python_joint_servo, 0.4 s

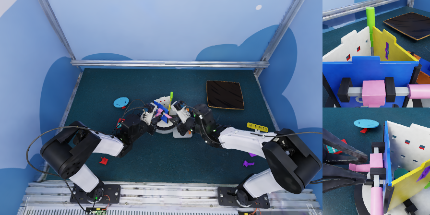R joints 40 87 37 21 -14 -5, 306 -14 132, 52 71 -47, 80 -60 -4, 11. L joints -36 93 24 54 1 2, 330 59 125, 76 -59 -26, -62 -79 -2, 25. Camera -123 27 847, 57 2 -82, 2 -100 0
right.servo_j([0.694, 1.520, 0.649, 0.370, -0.248, -0.094])
right.gripper.move(0.011)
left.servo_j([-0.636, 1.626, 0.421, 0.941, 0.024, 0.027])
left.gripper.move(0.025)

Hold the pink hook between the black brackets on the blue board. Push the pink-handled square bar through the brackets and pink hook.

right.servo_j([0.701, 1.499, 0.638, 0.351, -0.225, -0.083])
right.gripper.move(0.000)
left.servo_j([-0.625, 1.526, 0.358, 0.890, 0.035, 0.026])
left.gripper.move(0.026)
